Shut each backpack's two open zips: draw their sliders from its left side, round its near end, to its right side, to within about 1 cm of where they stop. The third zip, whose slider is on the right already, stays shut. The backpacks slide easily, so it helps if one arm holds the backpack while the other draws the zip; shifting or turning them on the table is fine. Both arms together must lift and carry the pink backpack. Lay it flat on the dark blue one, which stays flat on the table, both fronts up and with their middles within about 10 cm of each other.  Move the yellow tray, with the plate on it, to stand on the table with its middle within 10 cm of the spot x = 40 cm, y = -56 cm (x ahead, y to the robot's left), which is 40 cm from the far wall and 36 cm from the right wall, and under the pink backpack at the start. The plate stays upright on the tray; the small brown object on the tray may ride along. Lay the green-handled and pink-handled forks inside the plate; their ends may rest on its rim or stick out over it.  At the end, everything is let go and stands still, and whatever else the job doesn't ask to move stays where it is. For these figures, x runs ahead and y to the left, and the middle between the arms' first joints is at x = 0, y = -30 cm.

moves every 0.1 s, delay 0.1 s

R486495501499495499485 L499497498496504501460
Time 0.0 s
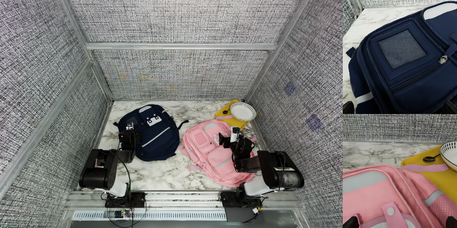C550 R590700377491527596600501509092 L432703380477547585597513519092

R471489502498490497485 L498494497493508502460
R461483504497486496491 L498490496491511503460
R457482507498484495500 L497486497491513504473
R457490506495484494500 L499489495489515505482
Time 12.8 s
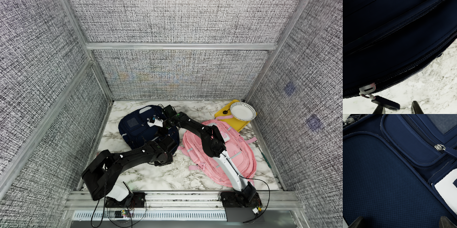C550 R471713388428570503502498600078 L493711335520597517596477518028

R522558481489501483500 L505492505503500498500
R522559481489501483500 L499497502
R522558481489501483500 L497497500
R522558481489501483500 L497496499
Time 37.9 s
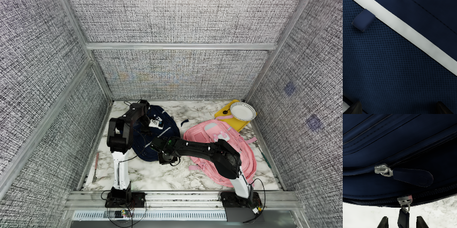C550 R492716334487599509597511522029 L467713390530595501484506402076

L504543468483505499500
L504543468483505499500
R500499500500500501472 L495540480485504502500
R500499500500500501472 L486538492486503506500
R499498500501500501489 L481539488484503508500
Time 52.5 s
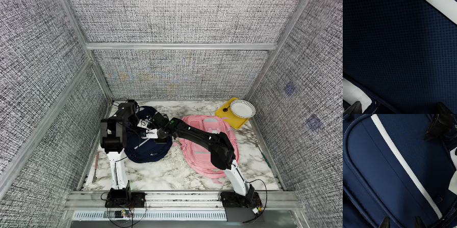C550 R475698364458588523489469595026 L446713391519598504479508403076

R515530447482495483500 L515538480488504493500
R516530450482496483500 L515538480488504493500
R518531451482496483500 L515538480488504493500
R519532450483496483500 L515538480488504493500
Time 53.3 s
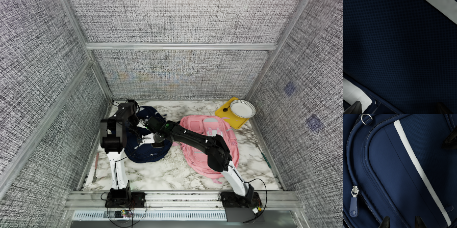C550 R472699358462590522483470594026 L446713391519598504479508403076

R522529459482498486500 L514538480488504493500
R522529459483498486500 L515538480488504493500
R521527461483498487500 L515538480488505493500
R521523467485499488500 L515538480488505493500
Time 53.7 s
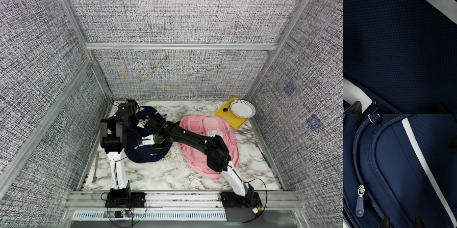C550 R472702354464592517480474595026 L446713391519598504479508403076

R521518476488501489500 L515538480488504493500
R520513485491501491500 L515538480488505493500
R516508490494501493500 L515538480488504493500
R512505494497501495500 L515538480488504493500
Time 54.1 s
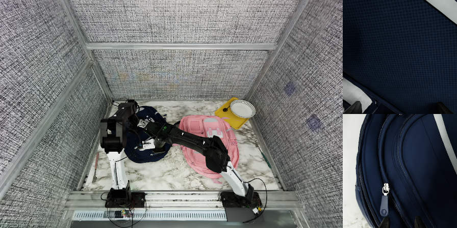C550 R475706349470595508479485597026 L446713391519598504479508403076

R507502498499500497500 L515538480488504493500
R504500500 L515538480488504493500
R501497502 L515538480488504493500
R500497502 L515538480488504493500
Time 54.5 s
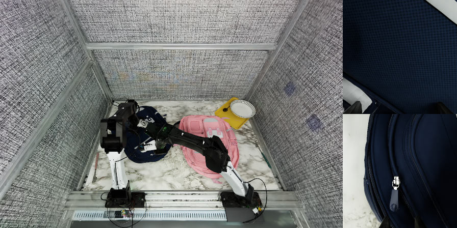C550 R477707347473596506479488597026 L446713391519598504479508403076

R499497502 L515538480488504493500
R499497502 L515538480488504493500
R499497502 L515538480488504493500
R499497502 L515538480488504493500
R499497502 L515538480488504493500
R499497502 L515538480488504493500
R499497502 L514538480488504493500
R499497501 L514538480488504493500
R499497501 L515538480488504493500
R499497501 L515538480488505493500
R500497500 L515538480488505493500
R500497500 L515538480488504493500
R498502499 L515538480488504493500
R497507497 L515538480488504493500
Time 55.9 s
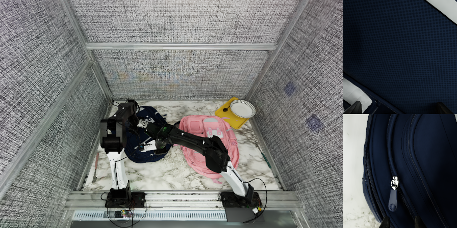C550 R477707348473596507479487597026 L446713391519598504479508403076

R496512496 L515538480488504493500
R495514495 L515538480488504493500
R494509496 L515538480488504493500
R495509497 L515538480488504493500
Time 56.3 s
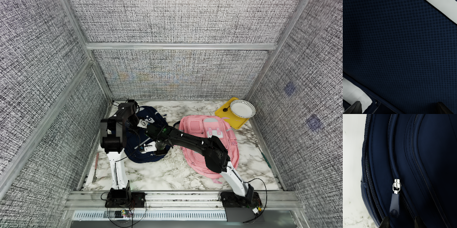C550 R477710347473596507478486597026 L446713391519598504479508403076

R497511498 L515538480488504493500
R499514498 L515538480488504493500
R499513498 L515538480488504493500
R497510499 L515538480488504493500
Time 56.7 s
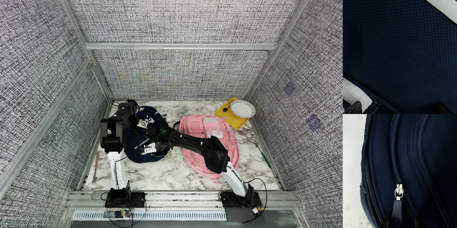C550 R477713347473596508478486596026 L446713391519598504479508403076

R497510499 L515538480488504493500
R498511498 L514538479488504493500
R499511497 L515538480488504493500
R500510497 L515538480488504493500
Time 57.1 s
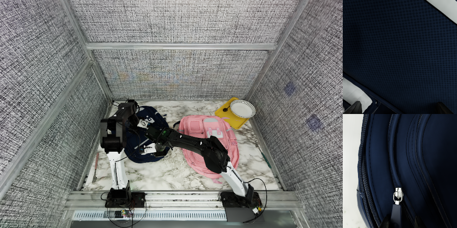C550 R476714347472596508478485596026 L446713391519598504479508403076

R499507498 L515538479488505493500
R499507497 L515538480488504493500
R499507497 L515538480488504493500
R499507497 L515538480488504493500
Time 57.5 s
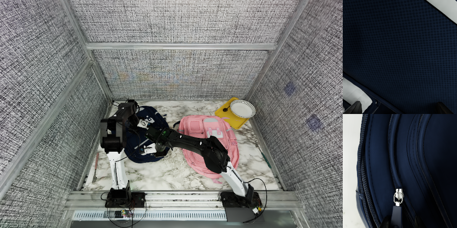C550 R476714347471595508478485596026 L446713391519598504479508403076

R500507497 L515538480488504493500
R500507498 L515538480488504493500
R501507498 L515538479488504493500
R501506499 L514538480488504493500
R501506499 L514538480488504493500
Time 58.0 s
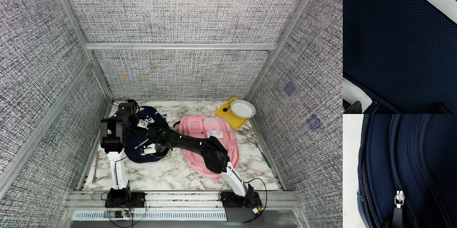C550 R476714347471595508479485597026 L446713391519598504479508403076

R501505499 L515538480488504493500
R501504499 L515538479488505493500
R501503499 L515538479488505493500
R501503499 L515538479488505493500
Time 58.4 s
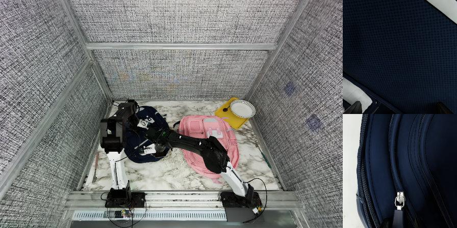C550 R476715347472596508479486597026 L446713391519598504479508403076

R501503499 L515538479488504493500
R501503499 L515538479488504493500
R501502499 L515538479488504493500
R501502499 L515538479488504493500
R501502499 L515538479488504493500
R501502499 L515538479488504493500
R501502499 L515538479488504493500
R501502500 L515538479488504493500
L515538479488504493500
L515538479488504493500
R500502500499500499474 L515538479488504493500
R500502500499500499474 L515538479488504493500
R501502501500500499489 L515538479488504493500
R502502501500501500490 L515538479488504493500
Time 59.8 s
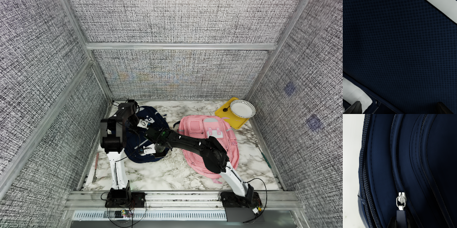C550 R475715346472596507479486597011 L446713391519598504479508403076

R501502501500501500490 L515538479488504493500
R502502501 L515538479488504493500
R502502501 L515538479488504493500
R502498501 L515538479488504493500
R502493501501500500490 L515538479488504493500
R508492503499506500490 L515538479488504493500
R513490506497512501490 L515538479488504493500
R523489512496516502490 L515538479488504493500
R532488516494519502490 L515538479488504493500
R541488523494519501490 L515538479488504493500
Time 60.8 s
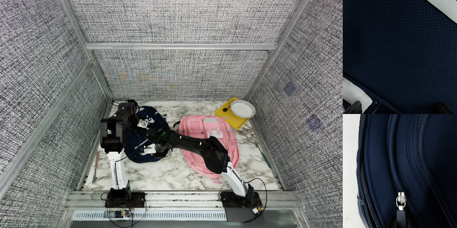C550 R477715347469595508486487598011 L446713391519598504479508403076

R548487527493519499490 L514538479488504493500
R553487532494518497490 L514538479488504493500
R553488534495517497490 L515538479488504493500
R549487535497513498490 L515538479488505493500
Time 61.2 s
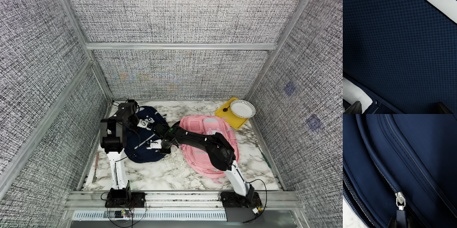C550 R486715354469595506499493600011 L447713391519598504479508403076

R545487536499511499490 L515538479488505493500
R539487537501507500490 L515538479488504493500
R535487538503504502490 L515538479488504493500
R528486541505503504490 L515538479488505493500
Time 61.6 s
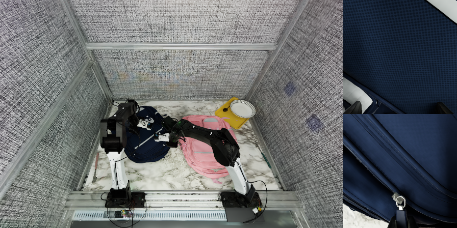C550 R497715364470595506507496600011 L447713391519598504479508403076

R522486545507502506490 L515538479488505493500
R512486547510502508490 L515538479488504493500
R504485550512501509490 L515538479488504493500
R496484554515500510490 L515538479488504493500
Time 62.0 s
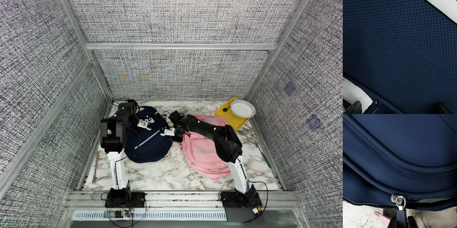C550 R503716373466594507511496599011 L447713391519598504479508403076

R490484559517500511490 L515538479488504493500
R482483562520500512490 L515538479488505493500
R476482563522500513490 L515538479488504493500
R470481562523500514490 L514538479488504493500
